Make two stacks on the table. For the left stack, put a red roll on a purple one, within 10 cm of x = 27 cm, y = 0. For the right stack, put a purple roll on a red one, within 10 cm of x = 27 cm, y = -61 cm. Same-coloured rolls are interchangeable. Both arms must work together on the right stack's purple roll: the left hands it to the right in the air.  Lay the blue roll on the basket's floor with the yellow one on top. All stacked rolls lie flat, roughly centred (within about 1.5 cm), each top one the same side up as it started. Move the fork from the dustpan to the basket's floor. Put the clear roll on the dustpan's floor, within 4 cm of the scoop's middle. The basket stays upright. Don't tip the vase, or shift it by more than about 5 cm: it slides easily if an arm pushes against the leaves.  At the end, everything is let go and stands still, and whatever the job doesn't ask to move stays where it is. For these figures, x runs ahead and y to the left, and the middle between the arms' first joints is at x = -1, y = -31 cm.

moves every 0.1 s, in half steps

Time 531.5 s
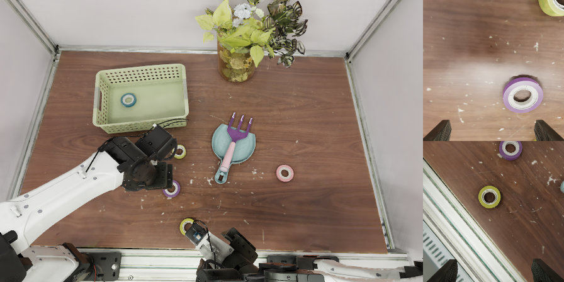C568 R503656246463587533566500575066 L462680292499600502600501508077

L573518491493508500500
L556514488496506501500
L535520494
L520526500500498500500
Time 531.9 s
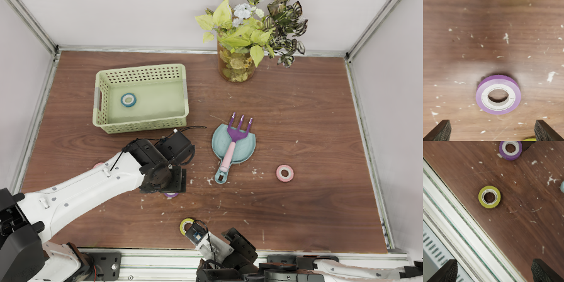C568 R503656246463587533566500575066 L470683290499600499600501502077

L516536501
L510538497497498502500
L505536494
L505528494
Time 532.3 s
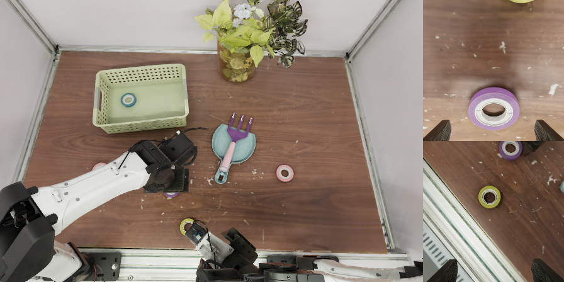C568 R503656246463587533566500575066 L471688291499600499600501503077

L502526493
L502526493
L502526493
L502526493
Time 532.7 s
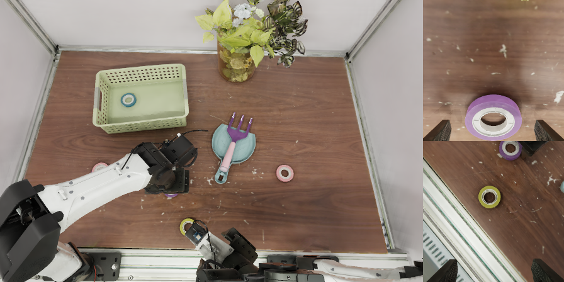C568 R503656246463587533566500575066 L471691291500600499600500503077

L502522493
L501514492
L501510492
L500508490
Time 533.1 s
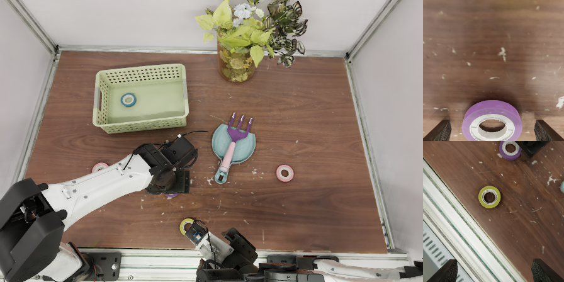C568 R503656246463587533566500575066 L471692291500600500600500503077

L498508491
L498508491
L498508491
L498504494
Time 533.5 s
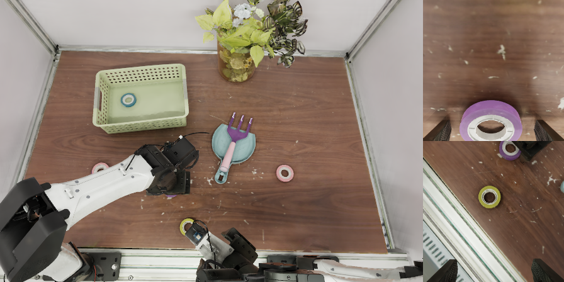C568 R503656246463587533566500575066 L472693290499600499600501504077

L498502497
hold
hold
hold
hold
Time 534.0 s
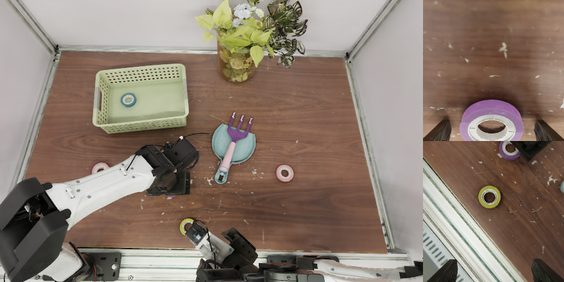C568 R503656246463587533566500575066 L471693290499600498600501504077

hold
hold
hold
L501498502500502500460
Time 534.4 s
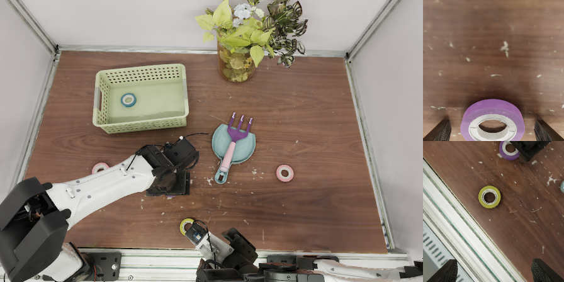C568 R503656246463587533566500575066 L471693290498600498600502504068

L501498502500502500460
L501498502500502500460
L501498502500502500460
L501498502500502500460
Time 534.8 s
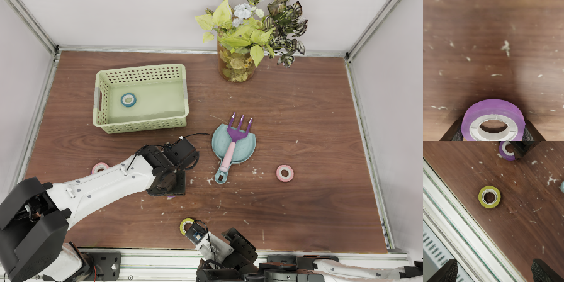C568 R503656246463587533566500575066 L471694290498600498600502504053

L501498502500502500460
R498500504502498503500 L501490502
R496500508505496506500 L501482502
R482494516510494517500 L502464503
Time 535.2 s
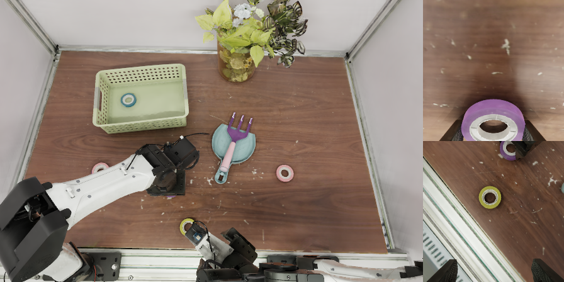C568 R503657246462586533565499576066 L471693290497600497600503503053

R472486523516492528500 L502450503
R460474533520490537500 L506432488498506491490
R452466536525488544500 L506418471498512484490
R454464539527488542500 L516418458494522475490
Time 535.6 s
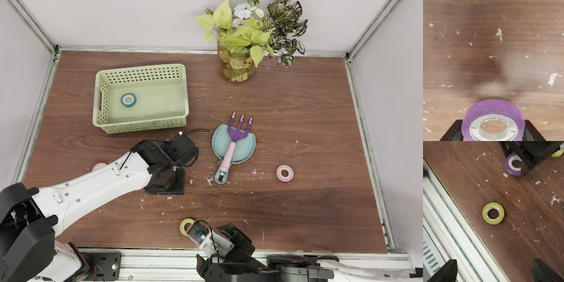C568 R500656249448577536561503580066 L472685288500600495600500500053

R460466537527490540500 L528424454490530467490
R465468536525492536500 L537440455488534464490
R469468536525492536500 L539448458487534462490
R471468534524492535500 L540446463490532463490
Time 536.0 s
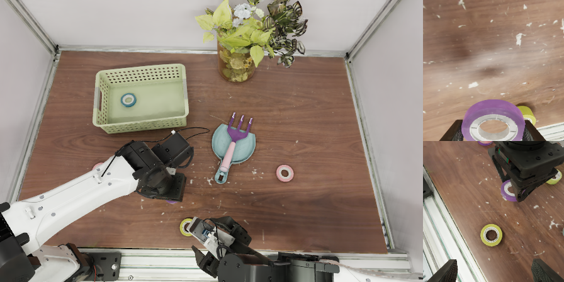C568 R497656254436565542557503582066 L475678282513598488598486486053

R473468530522490536500 L539444466494530462490
R470466527522488536500 L539440468496530461490
R474466525522488536500 L537440470496530461490
R475464524522488536500 L537440470496530461490
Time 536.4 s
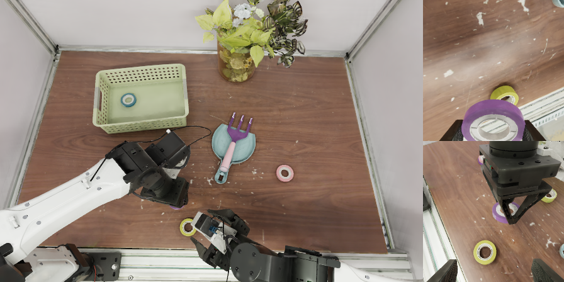C568 R496656259428553545554502584066 L480673278525595481592471474053

R475460524522488536500 L538440471496530461490
R477458522522490536500 L538438471496528461490
R476458518521490534500 L537438472496528461490
R480458510517490530500 L529448478498522467490
